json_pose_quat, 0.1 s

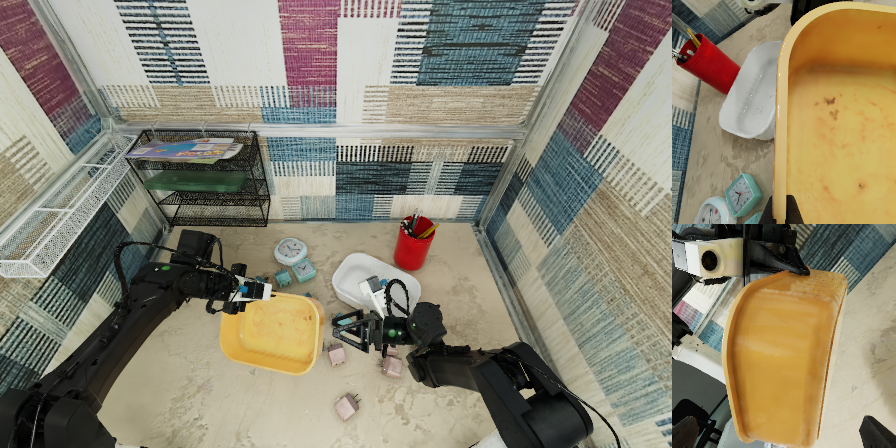R 257 -35 194, 5 100 5, 61 1 -79, 92. L 325 117 226, 17 -83 -54, -86 14 -49, 6. Camera -44 -18 840, 69 -2 -73, -2 -100 1
{"right": {"position": [0.257, -0.035, 0.194], "rotation": [0.680, -0.657, -0.207, -0.251], "gripper": 0.092}, "left": {"position": [0.325, 0.117, 0.226], "rotation": [0.175, 0.480, -0.733, 0.448], "gripper": 0.006}}

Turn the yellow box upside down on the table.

{"right": {"position": [0.260, -0.018, 0.193], "rotation": [0.679, -0.658, -0.205, -0.252]}, "left": {"gripper": 0.000}}
